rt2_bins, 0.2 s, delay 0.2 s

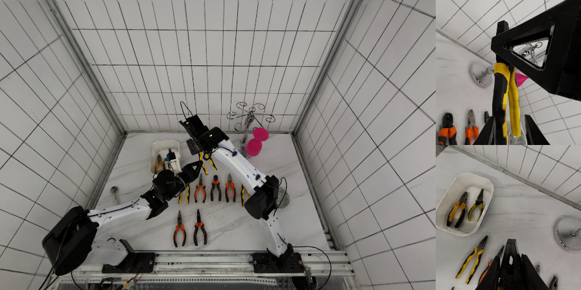R 423 33 267, 61 23 -76, 43 -90 8, 24. L 333 26 237, 79 -60 -10, -27 -48 83, 31. Camera -116 -55 899, 65 0 -76, 0 -100 0

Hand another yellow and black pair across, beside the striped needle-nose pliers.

0 117 124 120 128 136 124 255 132 144 124 145 138 128 171
